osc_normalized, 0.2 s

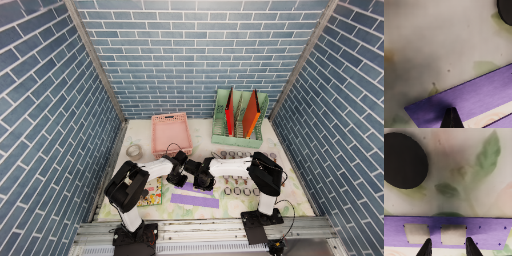R 178 -33 25, 2 3 -100, -28 -96 -3, 35. L 212 85 15, -5 -20 -98, -57 -80 20, 0. Camera -139 68 891, 66 -8 -75, -11 -99 1

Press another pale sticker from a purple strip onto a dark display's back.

[-0.003, -0.006, -0.018, -0.019, 0.009, 0.000, 0.22, 0.000, -0.003, 0.004, -0.003, 0.005, 0.008, 1.00]
